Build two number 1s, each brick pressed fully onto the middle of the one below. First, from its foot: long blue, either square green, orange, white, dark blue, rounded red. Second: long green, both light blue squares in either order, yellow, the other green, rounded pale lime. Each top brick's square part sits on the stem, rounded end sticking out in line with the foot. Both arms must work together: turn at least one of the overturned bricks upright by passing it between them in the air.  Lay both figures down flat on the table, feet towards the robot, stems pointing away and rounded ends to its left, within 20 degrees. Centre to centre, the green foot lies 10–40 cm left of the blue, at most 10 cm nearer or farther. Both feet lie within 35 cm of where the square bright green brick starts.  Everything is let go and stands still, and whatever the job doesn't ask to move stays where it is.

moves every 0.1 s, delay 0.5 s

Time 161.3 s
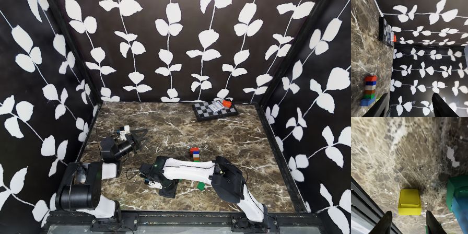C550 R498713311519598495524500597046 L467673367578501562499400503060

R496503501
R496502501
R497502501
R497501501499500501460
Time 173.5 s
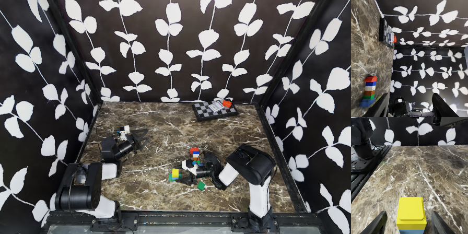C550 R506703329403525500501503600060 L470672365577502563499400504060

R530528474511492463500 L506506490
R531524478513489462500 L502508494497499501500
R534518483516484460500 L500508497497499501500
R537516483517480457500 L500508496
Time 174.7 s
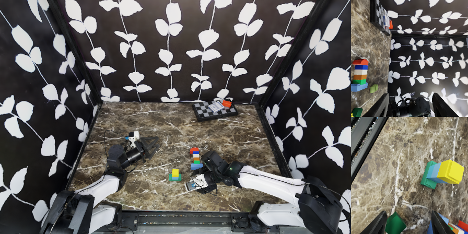C550 R524701318451587505455470584060 L481667353582501558500400502060

R516508503499481482500
R516514499497489486500
R516513494496494490500
R514510493496496492500
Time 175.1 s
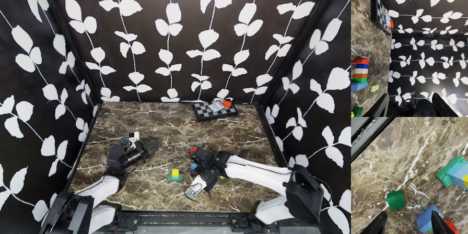C550 R529702320484599503422486561060 L482668353582502558500400503060

R512507493496497494500
R512507493496498494500
R512507493496498494500
R512507493496498494500
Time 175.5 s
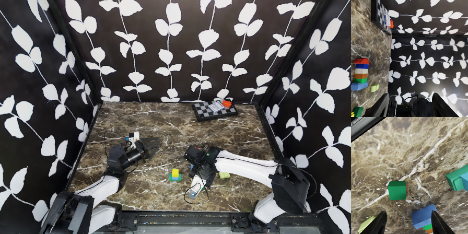C550 R530704322495600503413494549060 L482668353582502558500400502060

R511506493497499495500
R508504494497499496500
R505502496
R502501499
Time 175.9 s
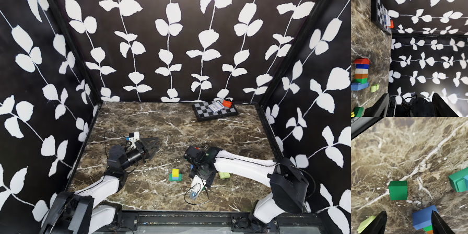C550 R530704322496600503412495548060 L482668353582502558500400502060

hold
hold
hold
R495506504502501503500
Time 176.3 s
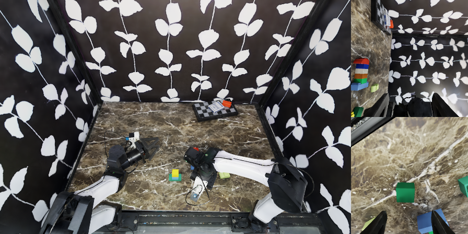C550 R533706320501600500412501547060 L482668353582502558500400502060

R492512507504503505500
R494521505503503505500
R497526504502503503500
R498525503501502502500
R497522503501502502500
R497515503501502502500
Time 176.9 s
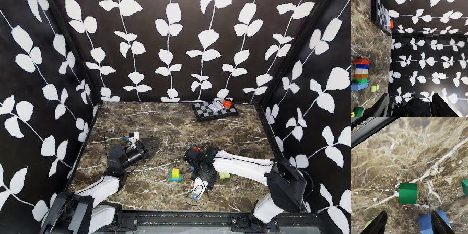C550 R533707320500600500412501547060 L482668353582502558500400502060

R497511503
R497506503501502502500
R497504503
R497502503
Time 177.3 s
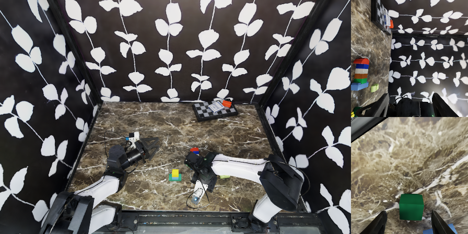C550 R535716319502600499412502547060 L482668353582502558500400502060

R497501503
R497501503
R497501503
R497501502501502501460
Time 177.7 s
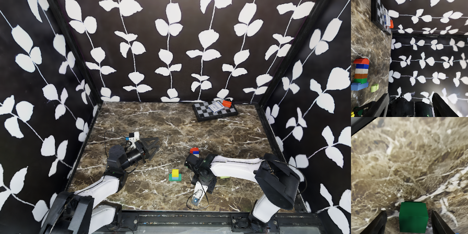C550 R535718319502600499412502547060 L482668353582502558500400502060

R498501501501501501460
R499501500500501501460
R500501500500500500470
R499501500500500500470
R500501500500500500470
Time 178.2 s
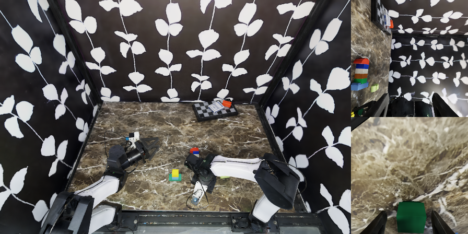C550 R534718319501600500412501548043 L482668353582502558500400502060

hold
hold
hold
hold
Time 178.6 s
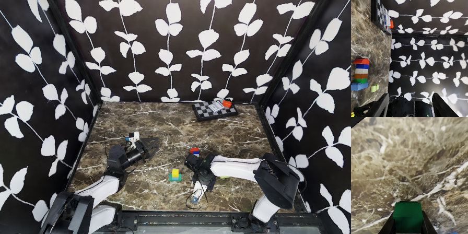C550 R534718320501600500413501548031 L482668353582502558500400502060

R497489496498503502490
R495478493496505504490
R481465503495516518490
R467452514495525531490
R458444524494532541490
R454443528492533546490
R453444527488530549490
R455444526485528551490
R456440525482523553490
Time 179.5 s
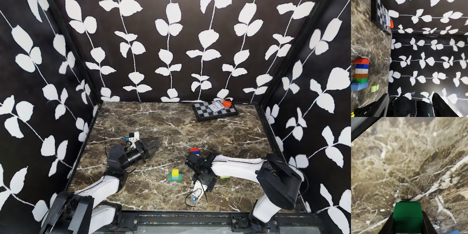C550 R531712321486599497423491563031 L482668353582502558500400502060

R455433527481519556490
R455427529481512556490
R458425529481507555490
R461429526481499550490
